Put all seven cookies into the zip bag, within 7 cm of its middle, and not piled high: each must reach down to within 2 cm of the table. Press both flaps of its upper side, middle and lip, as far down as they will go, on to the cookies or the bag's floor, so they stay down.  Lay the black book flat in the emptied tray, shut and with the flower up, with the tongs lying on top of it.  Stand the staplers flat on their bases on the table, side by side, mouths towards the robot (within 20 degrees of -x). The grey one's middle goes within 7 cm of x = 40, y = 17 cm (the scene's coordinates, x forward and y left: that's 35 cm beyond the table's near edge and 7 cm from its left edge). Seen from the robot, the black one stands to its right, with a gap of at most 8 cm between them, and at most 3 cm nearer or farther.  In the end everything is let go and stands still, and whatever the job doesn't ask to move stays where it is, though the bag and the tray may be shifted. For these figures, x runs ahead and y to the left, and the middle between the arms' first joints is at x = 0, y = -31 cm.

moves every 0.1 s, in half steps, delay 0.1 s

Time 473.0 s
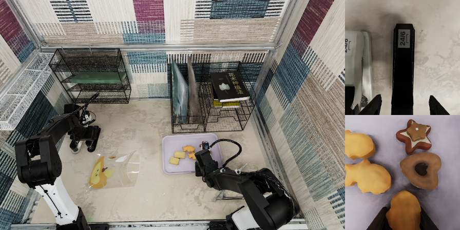C551 R534723353500579561600499502038 L386707387500595531600498503060

R494404523505486503490 L506440456490454492500
R493406530500468502490 L507460452488448490500
R482420526498456502490 L509462450488446492500
R463430519501446504490 L507456452493444493500
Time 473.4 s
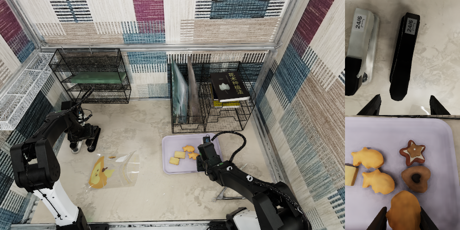C551 R534710357492580559599500513038 L388704380500597523596493529061

R438450505505440507490 L507456448493442493500
R423460500512440512490 L508462444491442494500
R411464500517442515490 L509472439489442494500
R405466502522444518490 L509476437486442492500
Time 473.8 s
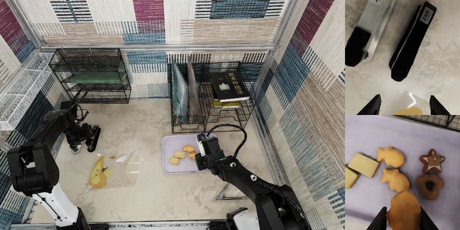C551 R527709355476581554593503537038 L389701375500598519586490551061

R398470501524442520490 L509476437487442494505
R398478499522442522490 L507474438489442494505
R398480499522444522490 L509474437489444494500
R396476499525444524490 L508474435487444494500
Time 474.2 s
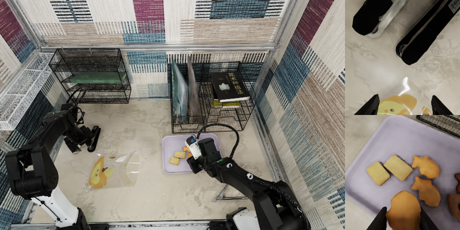C551 R512711353453575547577508564038 L391700367501599512566490575065

R394472499525444524490 L509474437486444492500
R396468499525444526490 L510476435486442492500
R396468497525444526490 L512476433486442490500
R394462499528442527490 L512476433486442490500
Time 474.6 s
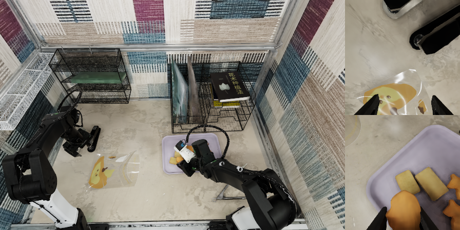C551 R502713350439570536560511580038 L392700361502600507547493588065

R390458500528442527490 L512476435486442490500
R389452504528442529490 L512476435486442490500
R387448505528442531490 L512478433486442488505
R389450503528442531490 L509478431486442488505
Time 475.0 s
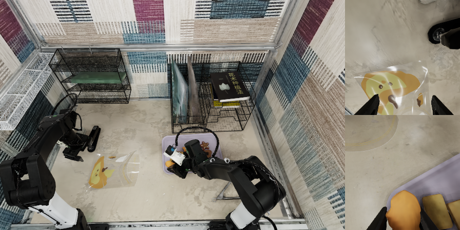C551 R489715348425563521535511593038 L394698355506600503522496597067

R394456497526444530490 L506480446488458492500
R404458496524448528490 L505482460491472496500
R420458497521458525490 L503484471494486499500
R437468502518472521490 L500484476494492501500
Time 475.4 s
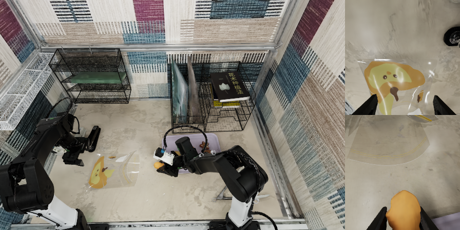C551 R476714346417556505511508599038 L395698351510600501506498600070

R450478503515482515490 L500484476494494501500
R458486506511490514490 L500484476496496501500
R463486511510492512490 L498484480
R464480515510494512490 L497488486
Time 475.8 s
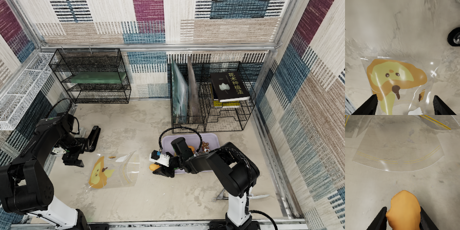C551 R473717345416554501505506600038 L395696349510600500504499600070

R464478515510496512490 L496496491
R464478513510496512490 L497502496
R464482513508496511490 L498504500
R468480514508498511490 L498504502
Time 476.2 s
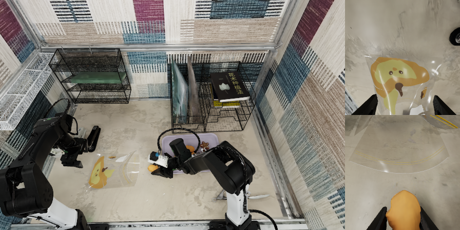C551 R471719345415553500503505600038 L395695348510600500503500600070

R472476515508498511490 L498502502
R475472517508500511490 L498502502
R477472517508500509490 L498504502
R478474514506500509490
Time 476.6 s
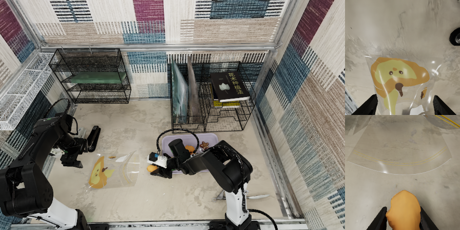C551 R470719345415553500503504600038 L395695348510600500503500600070

R478474514506500509490
R482476512505500507490
R487484508
R494492503
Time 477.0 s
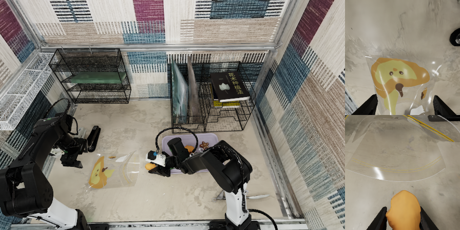C551 R467716347413550502503501600038 L395695348509600499503500600070

hold
hold
hold
hold
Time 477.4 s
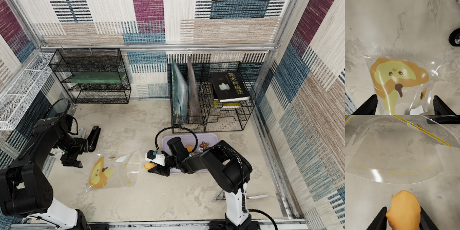C551 R467716347413550502503501600038 L395696348509600500503500600070

hold
R475490486499500506490
R450478473500500510490
R439474469500500512490
R434468476500504512490
R433464492502508510490
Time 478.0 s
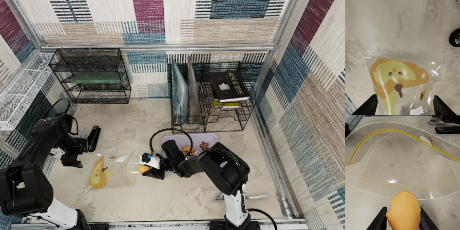C551 R459713340411545498499502600038 L395696348509600500503500600070

R444466504501510508490
R441458511503510506490
R442458517500510502490
R444456517500508498490
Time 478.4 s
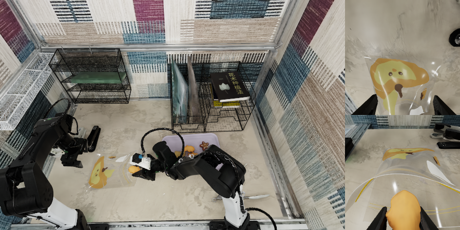C551 R448705340408540500500501600038 L395696348509600500503500600070

R454460513497508494490
R463472509497508493490
R467478506496508491490
R463480507496506491490
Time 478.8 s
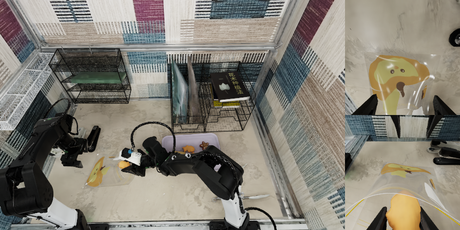C551 R439697341408539500500500600038 L395696348509600500503500600070

R457482508497506493490
R455494510497506493490
R457508508496506491490
R473516507496506491490
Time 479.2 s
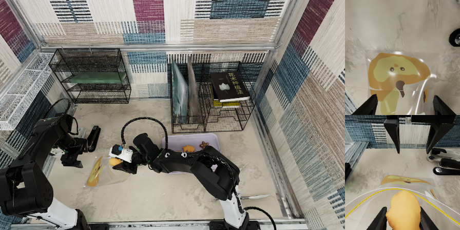C551 R431692341408539500500500600038 L395696348509600500503500600070

R489518508497506493490
R522524508499508494490
R543530510499506496490
R563538509499506496490
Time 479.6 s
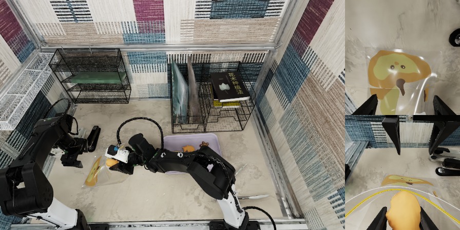C551 R430695340409541499500502600038 L395696348509600500503500600070

R571530509
R576510514507504503490
R576494514511502506490
R578494512511498506490
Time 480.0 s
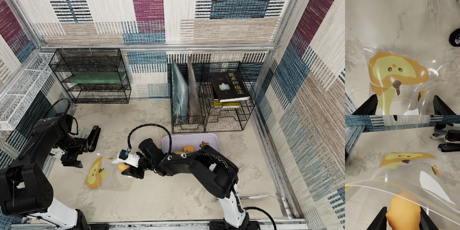C551 R444706341412547501504506600038 L395696348509600500503500600070

R554488508511498506490
R559494509511496502490
R567496512511496502490
R583502511510496500490
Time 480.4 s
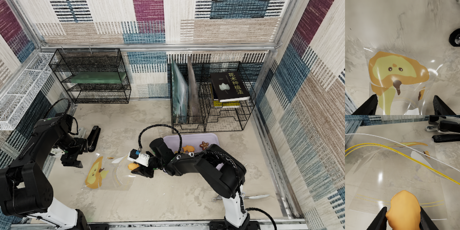C551 R454708342412548501504505600038 L395696348509600500503500600070

R563498511508496500490
R563498509508496500490
R564498506508494499490
R574502502506494497490
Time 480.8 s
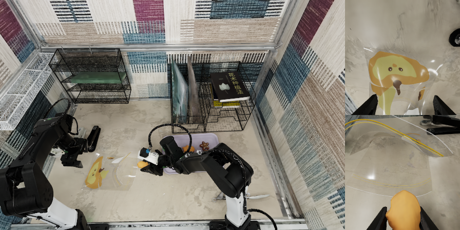C551 R463710346413549503505503600038 L395696348509600500503500600070

R571502507504496497490
R547498499504494497490
R520508488502494498490
R501514486502494500490
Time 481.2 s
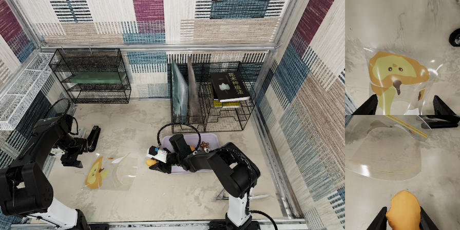C551 R470710348413549504505502600038 L395696348509600500503500600070

R495520485
R491524485
R493530487
R496528491
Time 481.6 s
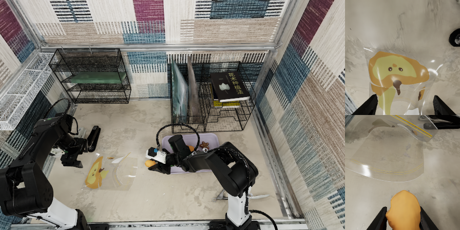C551 R468712347413549502504501600038 L395696348509600500503500600070

R497526493
R495524495
R497522494
R501516496
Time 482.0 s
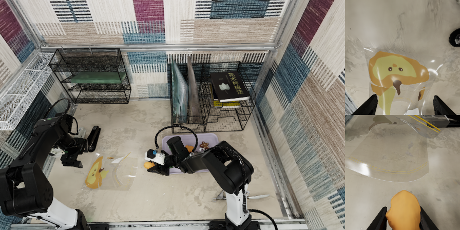C551 R466715347413548501502501600038 L395696348509600500503500600070

R504512499
R504510499
R506510499
R506512499
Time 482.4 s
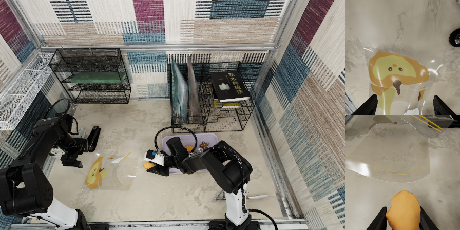C551 R466715347412548501502501600038 L395696348509600500503500600070

R506512497
R506512497
R506508497
R502504500
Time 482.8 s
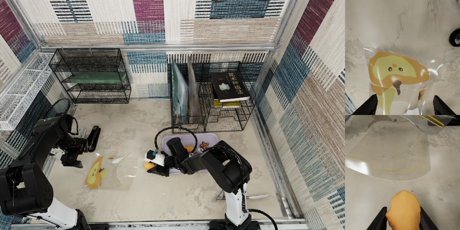C551 R467716347413549502503501600038 L395696348509600500503500600070

hold
hold
L486522501499502504500
L474546503500504508500
L462566505500508510500
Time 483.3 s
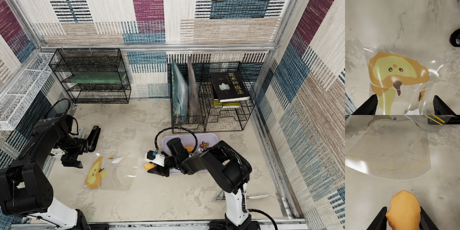C551 R467716347413549502503501600038 L394700347508600497504503600070

L454572513505508513500
L449570522509510515500
L448566526511512516500
L450564528511512516500
